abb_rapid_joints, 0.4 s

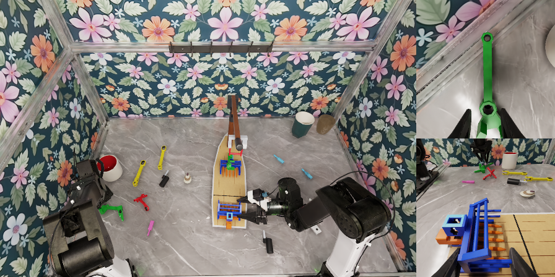R joints 22 106 24 52 -60 -27, 245 -51 59, 7 96 -26, 100 -8 -1, 55. L joints 27 89 49 -27 -13 -21, 282 485 51, 22 37 -90, 76 -64 -7, 35. Camera -107 72 900, 63 -1 -78, -1 -100 0
T_ROB_R: MoveAbsJ [22.0,105.7,23.9,51.7,-60.0,-27.1], vmax, fine, tool0;
T_ROB_R: g_MoveTo 54.7;
T_ROB_L: MoveAbsJ [26.7,89.5,49.1,-27.4,-12.6,-21.2], vmax, fine, tool0;
T_ROB_L: g_MoveTo 35.4;

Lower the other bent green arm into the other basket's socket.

T_ROB_R: g_MoveTo 43.4;
T_ROB_L: MoveAbsJ [27.3,91.0,50.6,-25.8,-12.9,-20.7], vmax, fine, tool0;
T_ROB_L: g_MoveTo 35.9;
